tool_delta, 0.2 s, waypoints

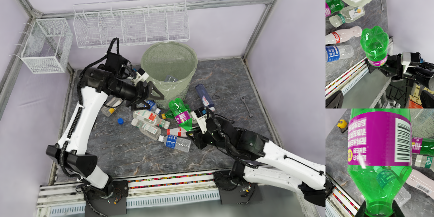R 100 718 284, -63 64 44, 75 34 57, 29. L -47 593 358, 81 58 -4, 58 -81 -7, 92. Camera 940, -2 87 49, 100 2 0

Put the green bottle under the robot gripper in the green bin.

R521470492514509491471
